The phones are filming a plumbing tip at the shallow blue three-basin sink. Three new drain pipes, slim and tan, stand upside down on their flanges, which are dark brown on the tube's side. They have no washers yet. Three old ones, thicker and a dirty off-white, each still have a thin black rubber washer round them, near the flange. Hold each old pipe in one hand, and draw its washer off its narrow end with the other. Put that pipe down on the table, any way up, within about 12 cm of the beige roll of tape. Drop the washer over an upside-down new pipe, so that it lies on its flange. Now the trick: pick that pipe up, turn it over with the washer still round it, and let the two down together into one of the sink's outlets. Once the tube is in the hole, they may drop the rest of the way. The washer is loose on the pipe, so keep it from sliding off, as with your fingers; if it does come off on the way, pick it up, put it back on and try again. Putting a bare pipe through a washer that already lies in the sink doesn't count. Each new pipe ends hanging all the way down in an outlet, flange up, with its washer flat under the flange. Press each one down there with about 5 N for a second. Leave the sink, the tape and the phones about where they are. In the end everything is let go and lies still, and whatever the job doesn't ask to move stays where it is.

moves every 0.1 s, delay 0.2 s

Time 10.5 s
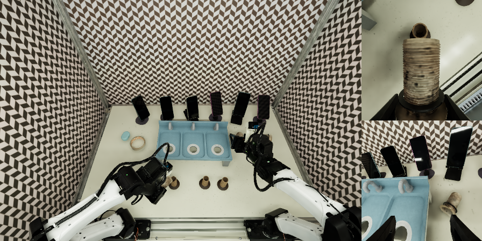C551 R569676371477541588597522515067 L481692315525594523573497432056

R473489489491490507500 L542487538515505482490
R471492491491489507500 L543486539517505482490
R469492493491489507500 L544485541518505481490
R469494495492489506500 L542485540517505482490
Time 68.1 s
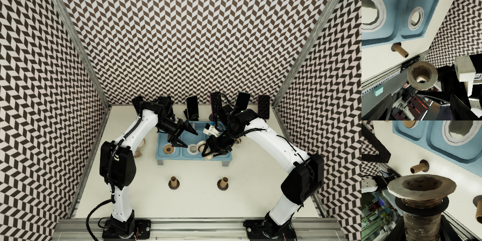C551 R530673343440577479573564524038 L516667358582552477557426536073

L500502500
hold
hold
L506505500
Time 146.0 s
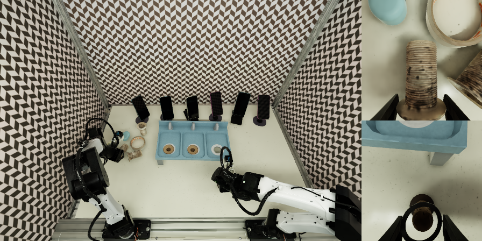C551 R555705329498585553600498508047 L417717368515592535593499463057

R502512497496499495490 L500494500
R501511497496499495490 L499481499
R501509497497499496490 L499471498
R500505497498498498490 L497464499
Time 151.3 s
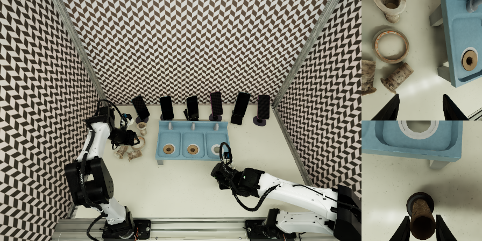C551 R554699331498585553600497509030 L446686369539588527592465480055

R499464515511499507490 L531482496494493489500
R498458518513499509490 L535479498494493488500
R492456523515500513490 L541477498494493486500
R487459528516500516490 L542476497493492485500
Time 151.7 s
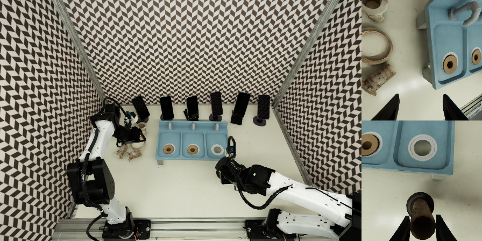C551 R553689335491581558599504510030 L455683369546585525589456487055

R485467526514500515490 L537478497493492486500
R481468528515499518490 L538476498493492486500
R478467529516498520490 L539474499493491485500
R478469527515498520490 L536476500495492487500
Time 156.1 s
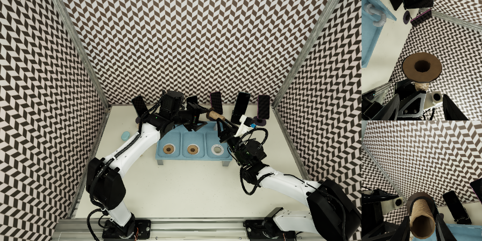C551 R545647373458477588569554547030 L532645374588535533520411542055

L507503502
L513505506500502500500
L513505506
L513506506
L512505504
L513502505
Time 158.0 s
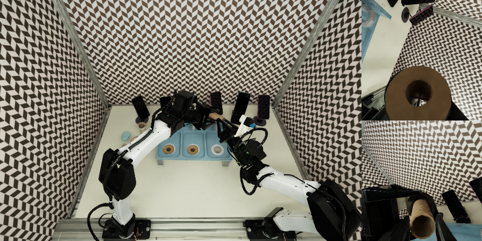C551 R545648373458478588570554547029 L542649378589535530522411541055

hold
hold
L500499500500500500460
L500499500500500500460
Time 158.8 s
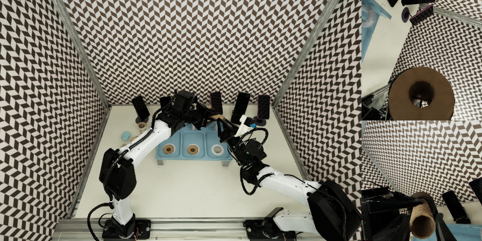C551 R545647373458478588570555547029 L543649378589536530522411541027

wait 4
R500500500500500500527
R500500500500500500527
R500500500500500500521
hold
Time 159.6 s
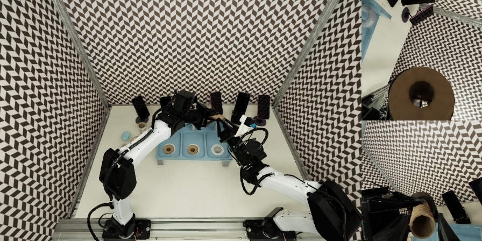C551 R545647373458478588570555547055 L543649378589536530522411541027

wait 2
R503500497
R505500493
R513502483
R519508474498499497500
R520517478495498493500
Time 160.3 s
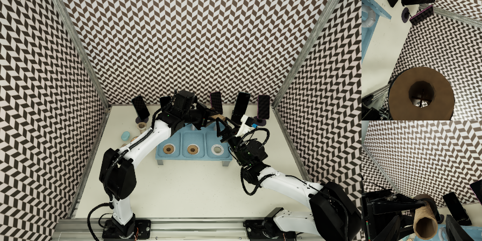C551 R546645372459476588569554548055 L543649378588536530522411541027

R518521487492498489500 L500501500501500501490
R512529497489497485500 L501505499506501503490
R507538502485496482500 L502509498511502506490
R505541504484495480500 L503516496517504509490
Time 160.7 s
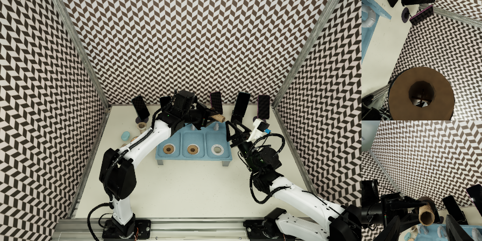C551 R555641364459474587570552549055 L543649378588536530522411540027

R504539504485494480500 L503522495521505512490
R505532503486494481500 L502527494524505514490
R505525502488493482500 L501527495525505514490
R506522500489493482500 L501523495527505514490
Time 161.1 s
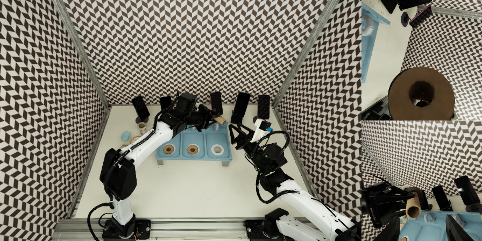C551 R560649366454491589577547544056 L544653377586539532532408524027

R506523500489493482500 L500519496528505513490
R506525499488493483500 L500517496529505513490
R506525499488493483500 L500515495530505513490
R507524498488493483500 L499513495530505513490
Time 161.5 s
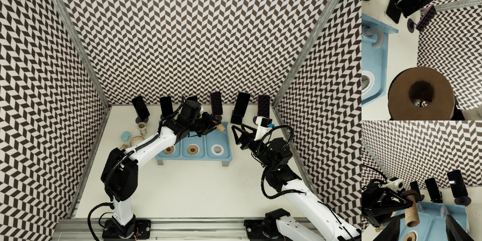C551 R564652366451505587581539543056 L546663375583543536545411502027

R508523498489493483500 L499510495531505512490
R508523498489493483500 L499508496531505512490
R508525498488493484500 L498507497531505512490
R508527498487493484500 L499505497531505512490
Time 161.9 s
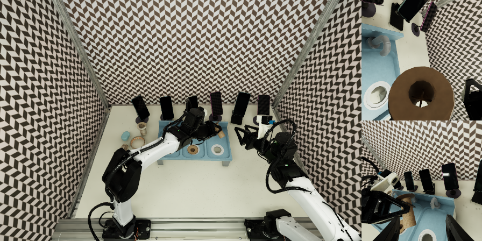C551 R568654367450517585585531543056 L547671374579545541557421478027

R509527498487494484500 L499506497531505512490
R509527498487494484500 L499507496531505512490
R510526497487493484500 L499508496531505512490
R510526497487493484500 L499509497531505512490
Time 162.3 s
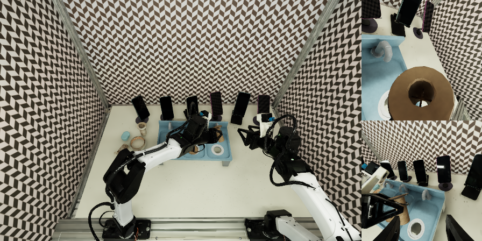C551 R572657367451529582587523543056 L549675373577544546563434458027

R511526496487493485500 L499509498530505512490
R510526495487493485500 L499511499530505512490
R510526495487493485500 L500514498530504513490
R510525495487493486500 L501519498529504513490
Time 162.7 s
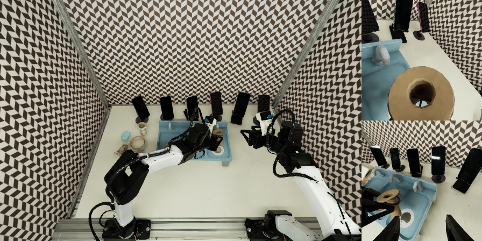C551 R577660368455544578589513545056 L550679371575539553566458437027

R511525494486494486500 L501522497528504514490
R510524494487494488500 L500521499523503512490
R508522493489495490500 L498517500518502509490
R506521493490496492500 L497513501514501506490
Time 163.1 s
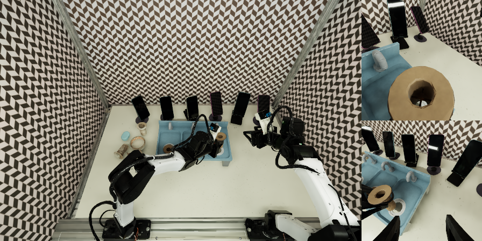C551 R581663369458555572588505548056 L551686369574536557565484426027

R505519494491497493500 L497512500511501505490
R505516495492498494500 L497512499508501504490
R505514496492499495500 L497513498506500503490
R504514496493499496500 L496514498504500503490
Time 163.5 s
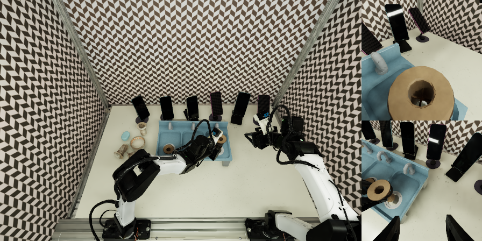C551 R582665368459560569587501550056 L551688370573533559564494424027

R504513497493499497500 L496516498503500503490
R503514496493499497500 L496514498502500503490
R503513496493499498500 L496511497
R502512496494499498500 L495509497
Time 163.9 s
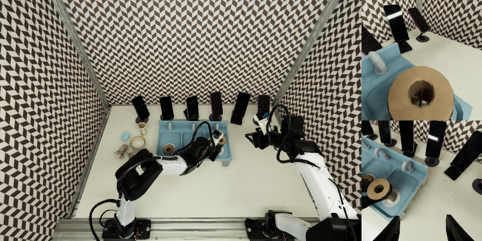C551 R583666368461562568586499550056 L552691370573532560564498423027

R501511497494499499500 L495508497
R501511497494499499500 L495508497
R501511497494499499500 L495508497
R501510497495500499500 L496507497
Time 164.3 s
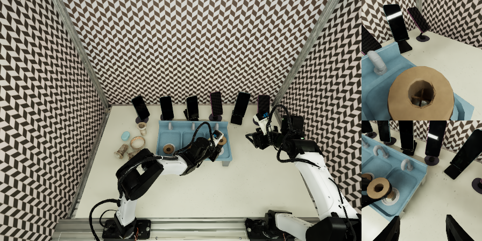C551 R583666368461563567586499551056 L552691370573532560564499423027

R500507497497500500500 L498503499
R500503498
hold
hold
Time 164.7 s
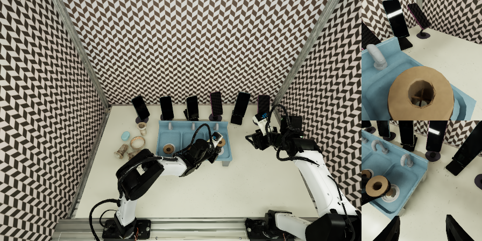C551 R584668367461566565586501551056 L551693369573533560564500423027

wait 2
L500502500
L500503500
L500506500498500501490
L500509500
L500510500
L500512500498500502490
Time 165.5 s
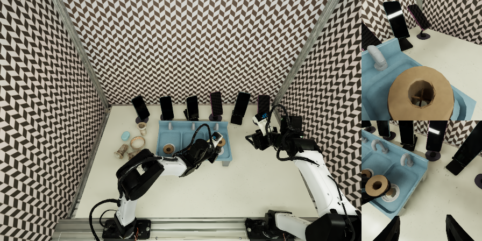C551 R584669367461566564586501551056 L551693369573532561564500423027

L500511500
L500510500498500502490
L500510500
L500509500
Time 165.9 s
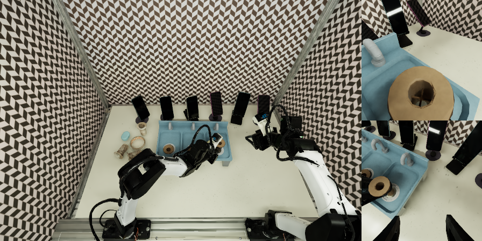C551 R584669367461566564586501551056 L551696369572535560564500423027

L500508500
L500505500
L500503500
hold
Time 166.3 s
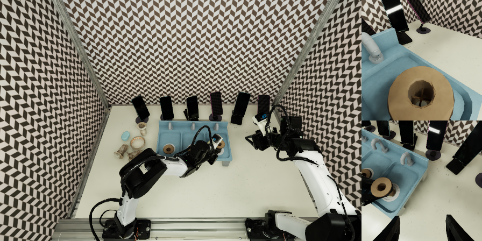C551 R584669367461566564586501551056 L551698369572536560564500423027

hold
hold
hold
hold
hold
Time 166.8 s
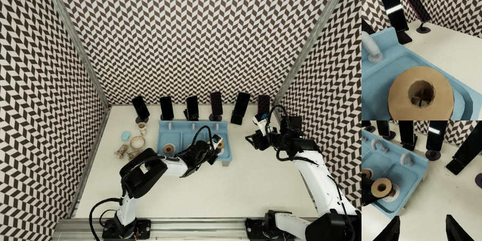C551 R584669367461566564586501551056 L551698369572536560564500423027

hold
L500500500499500500540
L500500500499500500540
L500500500499500500529
hold
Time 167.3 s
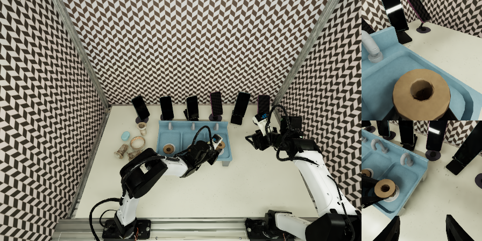C551 R584669367461566564586501551056 L551699369572536560564500423051

hold
hold
hold
hold
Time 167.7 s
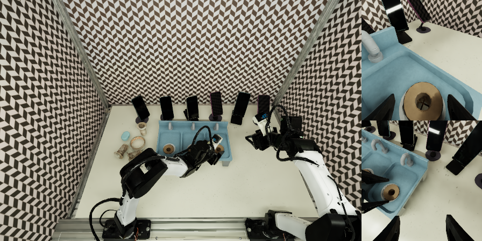C551 R584669367461566564586501551056 L551699369572536560564500423066

hold
hold
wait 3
L501498501
L501497501
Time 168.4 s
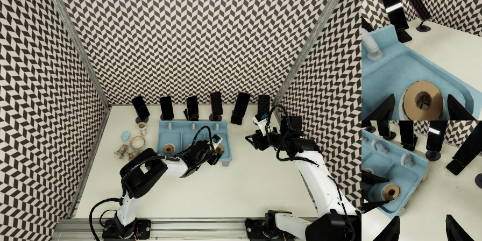C551 R584669367461566564586501551056 L550699369571537559564500423066

L501497501
L501498501
L501497501
L501497501
L501497501
L501498501
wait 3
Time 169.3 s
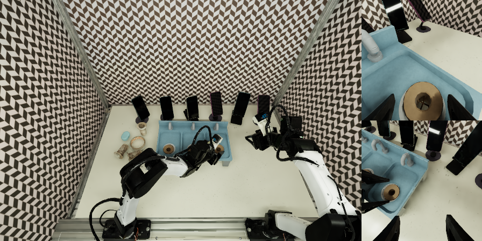C551 R584669367461566564586501551056 L551699369571537560564500423066

L500500500498500502469
L501500500497500504469
L501501500492499510483
L500501500488499515500
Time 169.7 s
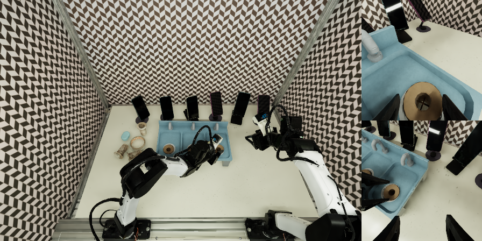C551 R584669367461566564586501551056 L551699369571538559564500423037

L498502498484499519500
L495505495482499522500
L491510491480499525500
L489516489478499527500
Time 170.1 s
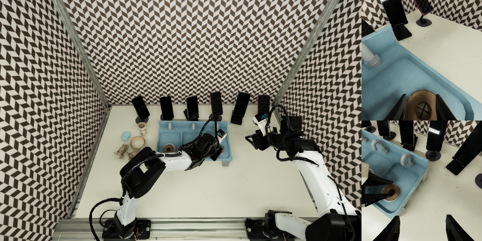C551 R584669367461566564586501551056 L554695372565552555565499424036

L488524487477499528500
L485534485476500530500
L482541482477500528500
L481540481480500526500
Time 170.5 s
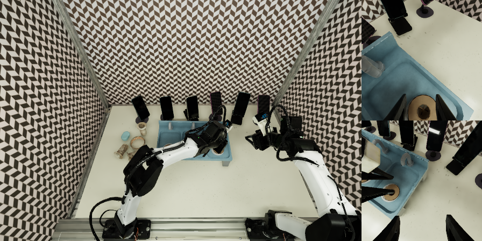C551 R584669367461566564586501551056 L556690374557567548565499424036

L481537481485500520500
L484533483489500514500
L486529486492500510500
L490525489494500508500
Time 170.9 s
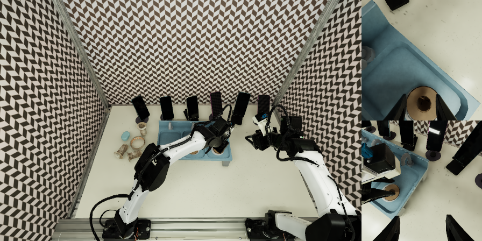C551 R584669367461566564586501551056 L553697372542583536565500424036

L492526490495500507500
L492528490495500507500
L492526491495500507500
L492524491495500506500
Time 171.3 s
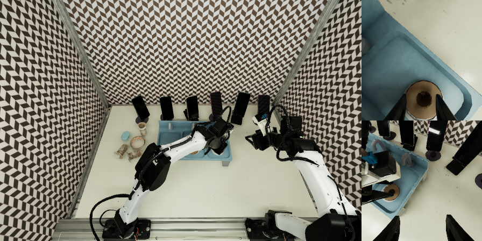C551 R584669367461566564586501551056 L552698371541584535566500424036

L492523491496500506500
L492521491496500506500
L492521491496500506500
L493520491496500506500
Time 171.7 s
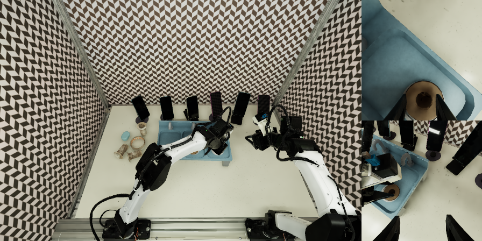C551 R584669367461566564586501551056 L552700371540585534566500425036

L493518492496500505500
L495514494497500504500
L495511494497500503500
L495511495497500503500
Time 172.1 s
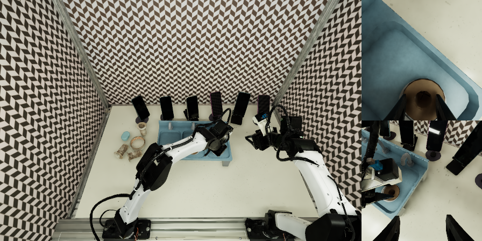C551 R584669367461566564586501551056 L552702370538586533566500425036

L495510495497500503500
L495510495497500503500
L495510495497500503500
L495510495497500503500
L496510495497500503500
L495510495497500503500
L495510495497500503500
L496510495497500503500
L495510495497500503500
L495510495497500503500
L495510495497500503500
L496510495497500503500
L496502495498500503500
L496493496498500502500
L497473496
L498452497
L500442499
L502438501502501497500
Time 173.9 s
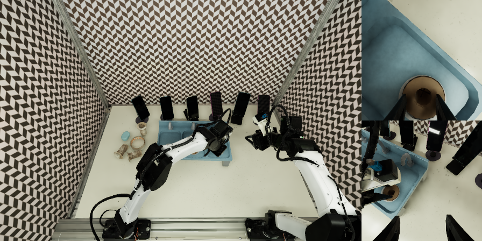C551 R584669367461566564586501551056 L550701369535588532566501425036

L499458499
L498475498
L500485499
L502485501
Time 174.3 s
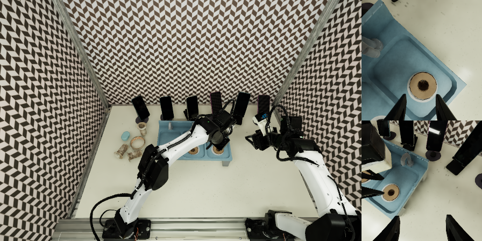C551 R584669367461566564586501551056 L550687369535588531566501425036

L505483503503501496500
L506482504503501495500
L506483504503501496500
L505486503503500496500
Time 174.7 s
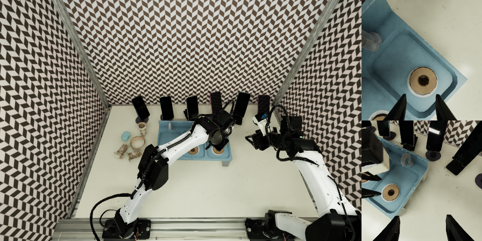C551 R584669367461566564586501551056 L550688368533589530566501425036

L502491502
L500497501
L500497501
L500497500
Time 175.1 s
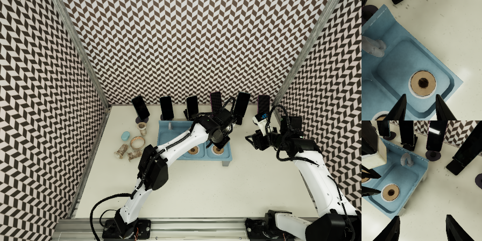C551 R584669367461566564586501551056 L551685369536588532566501425036

L500498500
hold
L499498499
L499497499
L500496499
